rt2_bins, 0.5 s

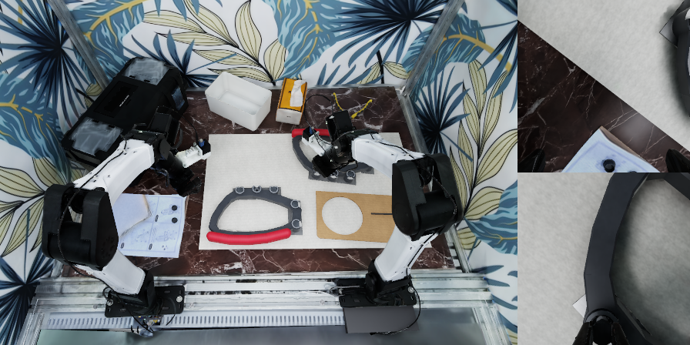R 370 -196 56, 27 24 -93, 64 -77 -1, 16. L 321 203 97, 15 -22 -96, -81 -59 1, 92. Camera -114 6 887, 49 -1 -87, -4 -100 -1

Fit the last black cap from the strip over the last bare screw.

0 128 128 127 129 129 128 231 128 128 128 128 128 128 1
